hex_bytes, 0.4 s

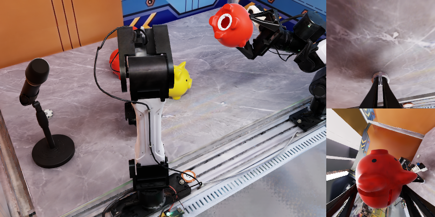R 218 443 824, -92 -33 -20, -38 89 24, 93. L -59 699 693, 0 100 -3, 99 1 11, 9. Camera 712, 0 66 75, 100 0 0

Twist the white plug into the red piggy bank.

80080080080080080070F8057FB7D27F98157FDFFF
